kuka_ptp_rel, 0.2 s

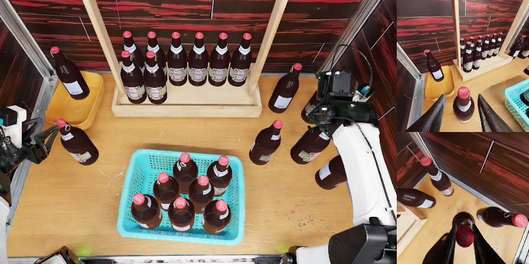R joints -5 88 86 -58 30 43, 360 -412 253, 38 -52 -77, -82 -58 -1, 28. L joints 34 66 44 -3 55 22, 339 361 263, 88 -40 -26, -42 -91 0, 56. Camera -7 -12 867, 48 -4 -88, -1 -100 3

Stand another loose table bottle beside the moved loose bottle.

R: PTP_REL {A1 2.21, A2 0.76, A3 0.10, A4 -0.77, A5 1.10, A6 2.23}
R: GRIP(0.0)
L: PTP_REL {A1 -0.25, A2 2.30, A3 0.50, A4 0.83, A5 2.08, A6 1.91}
L: GRIP(56.1)
